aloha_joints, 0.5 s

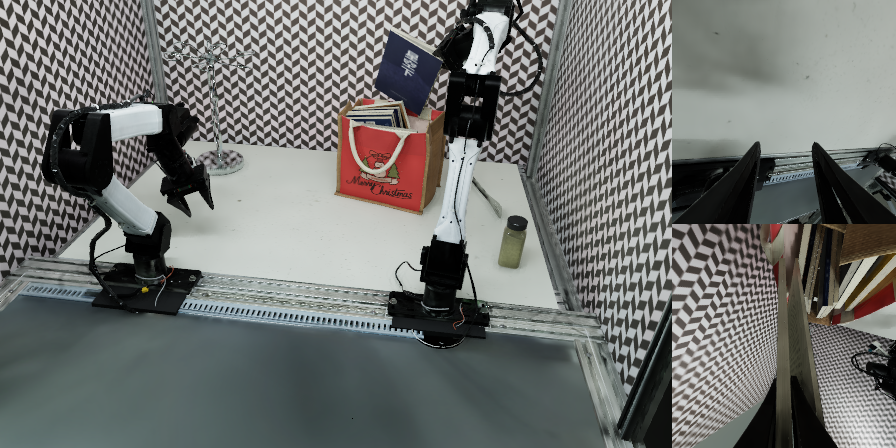R joints -11 113 139 -75 -52 108, 454 -252 382, 54 70 -47, -83 35 -43, 10. L joints -6 53 40 -65 14 -24, 157 247 97, 15 -27 -95, 27 -91 31, 50. Camera -891 -226 733, 84 13 -52, 15 -99 1
[-0.100, 0.927, 0.697, -1.133, 0.251, -0.416, 0.54, -0.190, 1.979, 2.431, -1.302, -0.904, 1.891, 0.10]

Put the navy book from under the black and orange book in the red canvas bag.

[-0.100, 0.927, 0.697, -1.133, 0.251, -0.416, 0.53, -0.201, 2.051, 2.423, -1.309, -0.929, 1.893, 0.00]
